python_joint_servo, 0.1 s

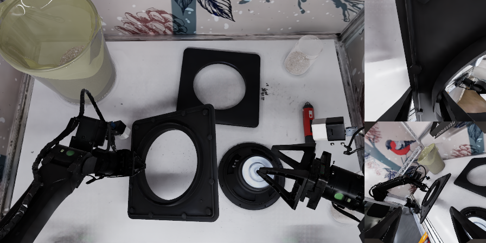R joints 0 54 63 -43 -60 15, 230 -160 354, 42 86 -28, 56 -49 -67, 94. L joints -15 87 54 -46 33 -19, 258 144 100, 3 -55 -83, 0 -83 55, 48. Camera 147 2 848, 31 1 -95, 0 -100 -1
right.servo_j([0.002, 0.945, 1.107, -0.756, -1.041, 0.255])
right.gripper.move(0.094)
left.servo_j([-0.253, 1.514, 0.945, -0.796, 0.567, -0.325])
left.gripper.move(0.048)

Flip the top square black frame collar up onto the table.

right.servo_j([-0.089, 0.882, 1.065, -0.954, -0.974, -0.122])
left.servo_j([-0.299, 1.590, 1.018, -0.908, 0.350, -0.333])
left.gripper.move(0.004)
